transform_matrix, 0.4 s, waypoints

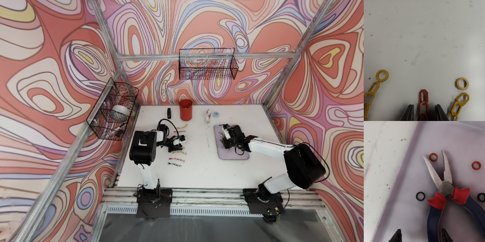R 323 -150 56, 54 17 -83, 30 -95 0, 39. L 304 157 14, 5 -70 -71, -100 -9 1, 22. Camera -154 115 880, 63 3 -78, 0 -100 -4
right matrix: 0.786 0.303 0.538 0.323 0.251 -0.953 0.170 -0.150 0.565 0.001 -0.825 0.056; gripper: 0.039
left matrix: 0.068 -0.996 0.053 0.304 -0.706 -0.085 -0.704 0.157 0.705 0.010 -0.709 0.014; gripper: 0.022

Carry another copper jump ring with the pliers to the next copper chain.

right matrix: 0.782 0.283 0.555 0.328 0.232 -0.959 0.162 -0.156 0.578 0.003 -0.816 0.021
left matrix: 0.067 -0.996 0.053 0.304 -0.705 -0.085 -0.704 0.157 0.706 0.009 -0.708 0.014; gripper: 0.021
